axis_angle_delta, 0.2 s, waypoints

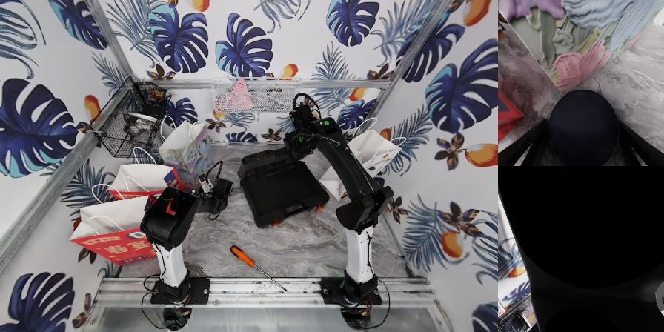R 477 -106 245, 48 17 -86, -80 -31 -51, 36. L 406 265 13, 63 48 -61, 60 -80 0, 92. Camera -55 58 798, 63 0 -78, 0 -100 0

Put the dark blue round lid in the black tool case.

right position: 1.1 0.3 1.3; rotation: 0.45 -0.90 -0.02 4.5; gripper: 0.0
left position: 0.5 0.2 -0.5; rotation: -0.05 0.47 -0.88 2.1; gripper: 9.3
